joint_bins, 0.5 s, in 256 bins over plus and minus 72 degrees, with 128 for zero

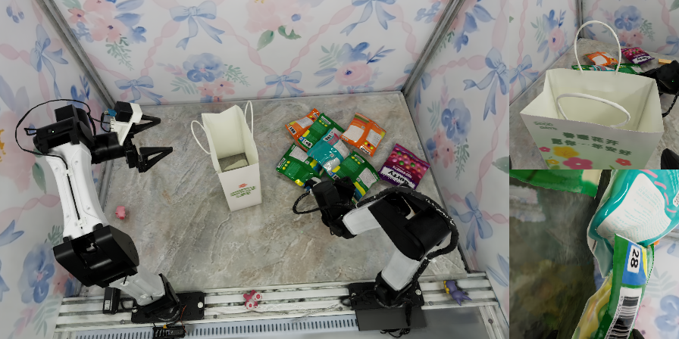R joints 31 102 27 29 52 -54, 341 -254 31, 77 -45 -45, 41 -18 89, 43. L joints 21 96 105 -90 75 81, 339 260 366, 38 -89 -26, -92 -39 0, 92. Camera -103 46 970, 49 0 -87, -5 -100 -2

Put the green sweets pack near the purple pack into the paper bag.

128 127 128 128 128 127 84 128 128 128 128 128 128 255
